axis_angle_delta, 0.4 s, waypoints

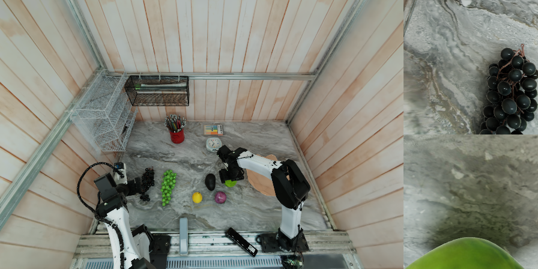R 290 -95 33, -1 0 -100, 16 -99 0, 75. L 238 404 151, 70 11 -71, 17 -99 1, 91. Camera -91 66 910, 63 -1 -78, -2 -100 0

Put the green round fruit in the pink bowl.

right position: 0.0 0.0 0.0; rotation: -0.88 -0.47 -0.03 0.2; gripper: 3.2
left position: 0.0 0.0 0.0; rotation: 0.53 -0.17 0.83 0.1; gripper: 9.2
